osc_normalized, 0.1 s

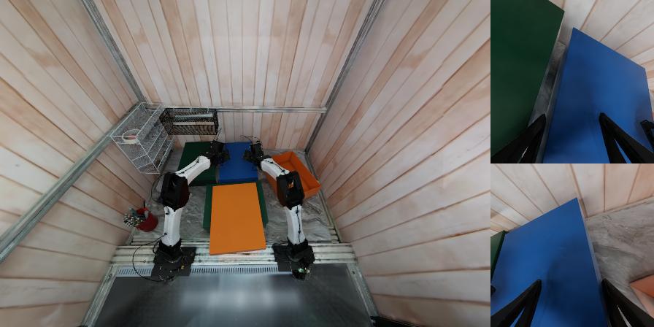R 568 -96 125, 74 22 -64, -7 -92 -40, 86. L 554 94 131, 68 -12 -72, 24 -90 38, 73. Camera -118 -50 874, 64 -1 -77, -1 -100 0

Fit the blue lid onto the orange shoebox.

[0.000, 0.002, -0.002, 0.000, 0.000, 0.000, -0.91, 0.002, -0.001, 0.002, 0.000, 0.000, 0.000, -0.62]
